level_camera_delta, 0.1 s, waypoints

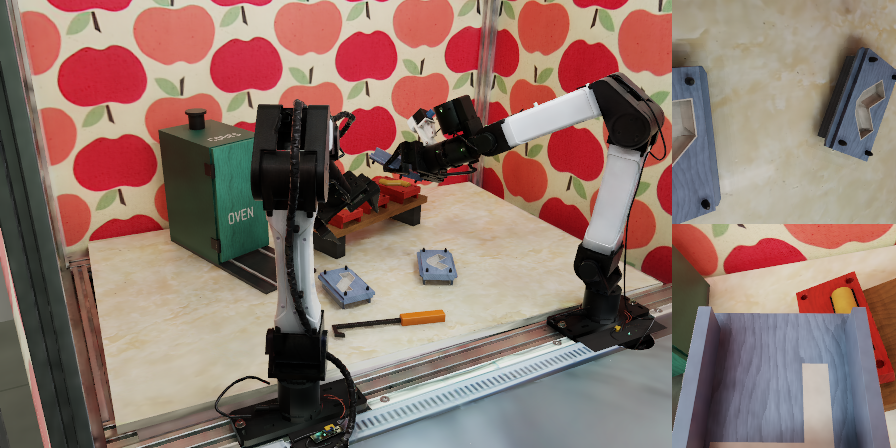R 140 430 1296, -68 46 57, 73 38 57, 78. L 37 472 1103, 40 81 43, 77 -55 32, 92. Camera 632, 0 40 92, 100 0 0

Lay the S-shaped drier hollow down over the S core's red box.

R511521529515494469490 L489529482484494534501
